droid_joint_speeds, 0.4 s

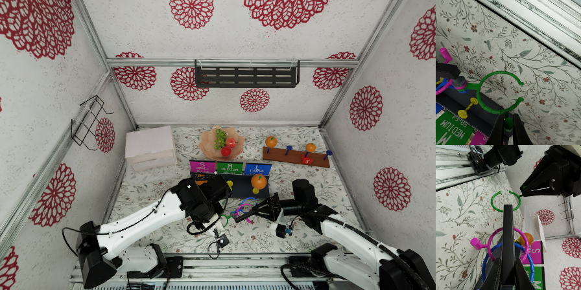R joints 22 60 22 1 -63 -98, 163 -75 158, 0 96 -28, 41 26 87, 14. L joints -57 74 67 -71 5 92, 127 91 177, 7 -22 -97, -50 84 -22, 10. Camera -115 75 894, 63 -1 -78, 0 -100 0

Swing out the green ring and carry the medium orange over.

[0.00, 0.00, -0.01, 0.02, 0.00, -0.02, 1.00, -0.01, -0.01, 0.00, 0.00, 0.00, -0.02, 0.77]
